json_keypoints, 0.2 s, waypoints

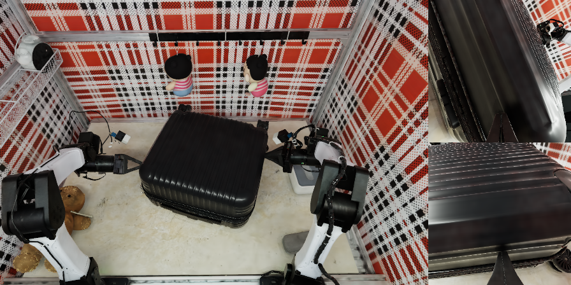R 404 -263 167, 32 87 -37, 93 -37 -5, 0. L 364 194 174, 18 -92 -35, -51 -40 76, 0. Camera -122 -67 885, 64 0 -77, -1 -100 -1
{"right": {"points": [365.6, -367.2, 211.7, 395.0, -259.2, 167.4, 413.6, -266.5, 166.3]}, "left": {"points": [342.1, 304.5, 216.3, 359.0, 190.5, 181.6, 369.3, 198.4, 166.3]}}

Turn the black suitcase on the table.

{"right": {"points": [388.6, -348.3, 208.7, 410.5, -235.6, 172.2, 429.6, -241.4, 171.4]}, "left": {"points": [309.1, 268.0, 211.9, 311.2, 151.2, 182.8, 322.9, 156.9, 167.6]}}
